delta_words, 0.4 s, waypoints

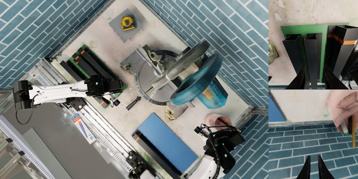R 414 720 -251, 54 78 -32, 63 -12 77, 17. L -167 807 42, -6 100 4, -72 -1 -69, 40. Camera 909, 0 100 5, 100 0 0

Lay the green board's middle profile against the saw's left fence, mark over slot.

R left 24 up 3 away 11 tipaway 8 cw 4 tipleft 2 open 40 L right 1 down 4 away 4 tipaway 0 close 1
